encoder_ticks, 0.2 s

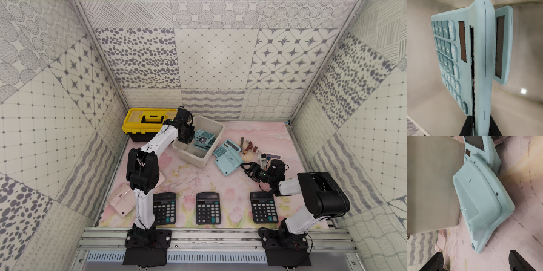R joints 4 95 22 41 -43 52, 327 -168 59, 57 72 -39, -4 -45 -89, 66. L joints -18 117 103 -44 7 97, 487 129 142, 45 -29 -85, -76 37 -53, 14. Camera -116 55 883, 64 1 -77, 1 -100 0
2090,3125,2294,2516,1554,2637,66,1845,3381,3216,1545,2126,3157,14

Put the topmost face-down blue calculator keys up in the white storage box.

2125,3206,2324,2594,1581,2640,66,1848,3385,3129,1656,2129,3159,0
